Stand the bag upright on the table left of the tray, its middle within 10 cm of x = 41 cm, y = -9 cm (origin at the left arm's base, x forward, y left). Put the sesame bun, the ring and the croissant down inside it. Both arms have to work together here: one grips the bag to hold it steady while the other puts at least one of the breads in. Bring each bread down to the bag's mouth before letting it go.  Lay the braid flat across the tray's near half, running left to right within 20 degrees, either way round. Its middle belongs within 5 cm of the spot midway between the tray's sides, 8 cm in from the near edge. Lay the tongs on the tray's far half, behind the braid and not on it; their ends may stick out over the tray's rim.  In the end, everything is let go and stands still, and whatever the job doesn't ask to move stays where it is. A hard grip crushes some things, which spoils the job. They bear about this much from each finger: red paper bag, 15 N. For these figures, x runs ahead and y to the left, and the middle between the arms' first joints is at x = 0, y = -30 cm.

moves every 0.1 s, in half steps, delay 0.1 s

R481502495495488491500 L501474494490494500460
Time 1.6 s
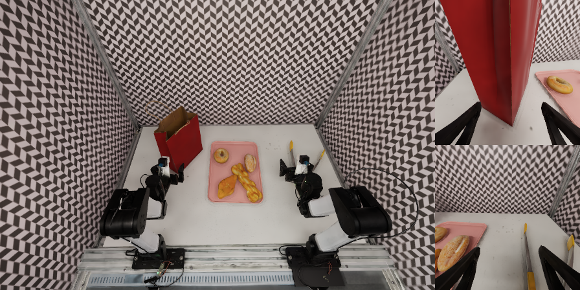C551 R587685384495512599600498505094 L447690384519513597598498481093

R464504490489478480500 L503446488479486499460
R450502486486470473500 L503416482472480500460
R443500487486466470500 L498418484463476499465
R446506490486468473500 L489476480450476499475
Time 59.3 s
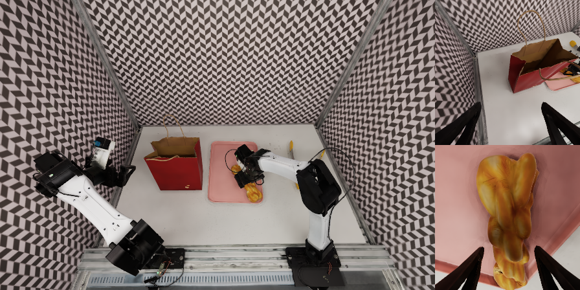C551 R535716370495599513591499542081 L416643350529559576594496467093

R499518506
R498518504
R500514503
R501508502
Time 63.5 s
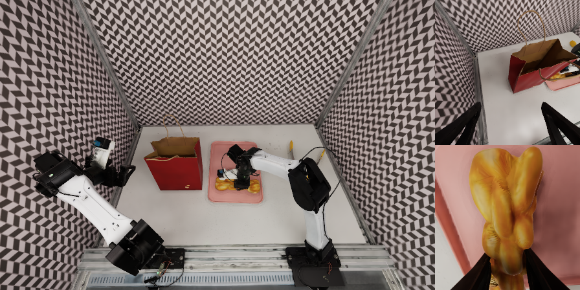C551 R521716365488599503509498600051 L416643350529559576594496467093

R483516485495492507490
R484512487497492505490
R484506487497492505490
R484500487495492507490
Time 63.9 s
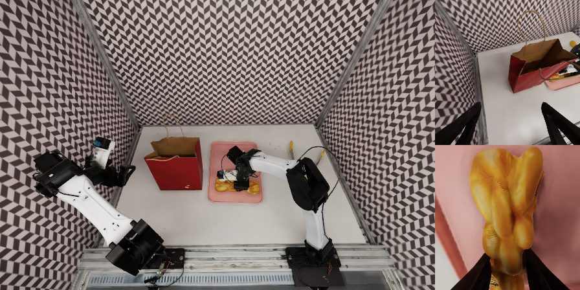C551 R521718365488599503508498600051 L416643350529559576594496467093

R484500487494492505490
R486500486494492505490
R486500486494492505490
R487498490497494505490
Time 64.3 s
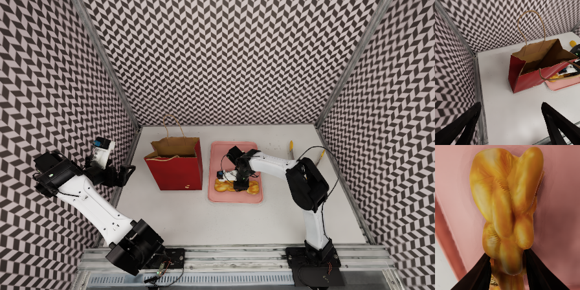C551 R520719365487599503507498600051 L416643350529559576594496467093

R488496492498496504490
R493498495
hold
hold
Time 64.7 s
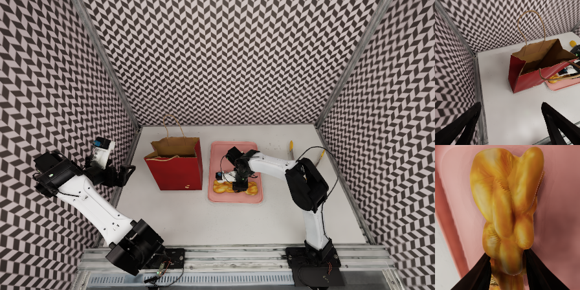C551 R518719363485599501505500600051 L416643350529559576594496467093

R502498503
R502498503
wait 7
R501498502500500500535
R501498502500500500535
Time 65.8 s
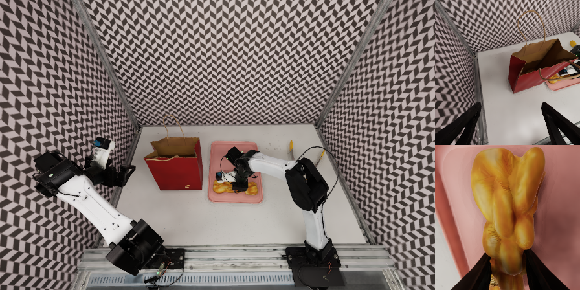C551 R518719363485599501505500600056 L416643350529559576594496467093

R500498500500500500523
hold
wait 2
R503470500
R503440500
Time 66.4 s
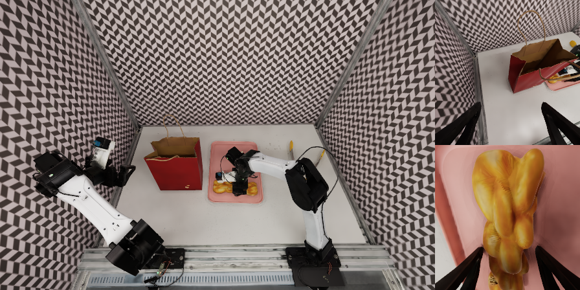C551 R518719363485599501505500600084 L416643350529559576594496467093

R515404503502502499500
R527376504504504502500
R545392502507520502500
R556424499507534502500
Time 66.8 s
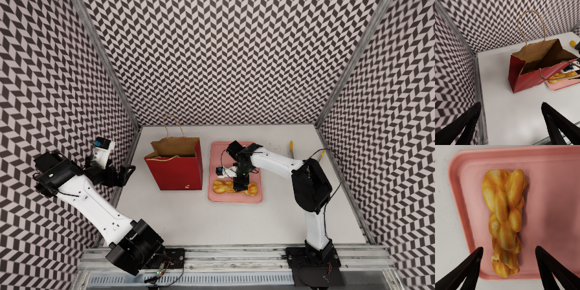C551 R519707365484599502507499600084 L416643350529559576594496467093

R564464497506544501500
R573492498504552499500
R575500507507556499500
R569492516514558502500
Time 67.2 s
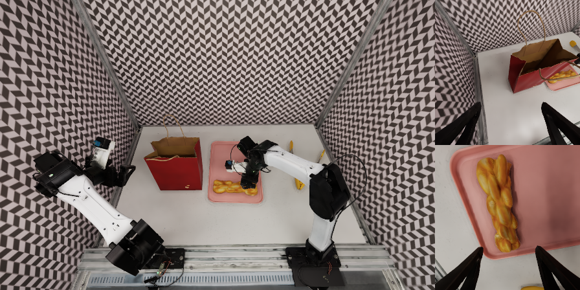C551 R530701364484599506526498597084 L416643350529559576594496467093

R566486522518558503500
R566486524519558505500
R567488526519558505460
R567490526517558505460
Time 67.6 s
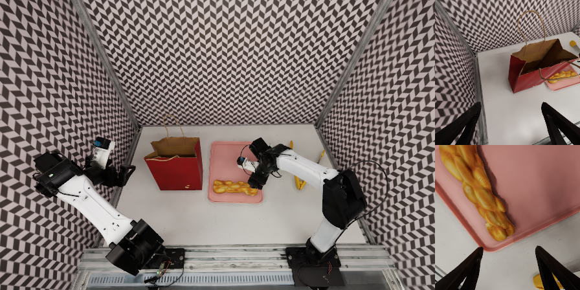C551 R542701365487598515551494586075 L416643350529559576594496467093

R566490524518558503477
R567490523518558503500
R569490522519558505500
R571490525519560505500
